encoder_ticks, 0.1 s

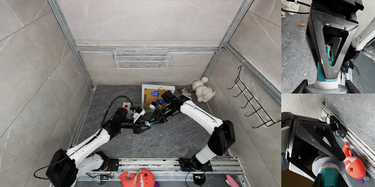R joints 32 93 79 -62 -64 24, 195 -7 251, -39 82 -42, 5 -44 -90, 23. L joints -36 63 37 1 48 -9, 183 19 238, 6 -96 -27, -87 -18 45, 52. Camera -120 63 901, 64 0 -77, 0 -100 0
2415,3110,2952,1343,1316,2322,23,1644,2760,2466,2060,2598,1947,52

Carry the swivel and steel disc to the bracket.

2415,3105,2944,1355,1311,2430,0,1643,2756,2465,2061,2599,1947,12
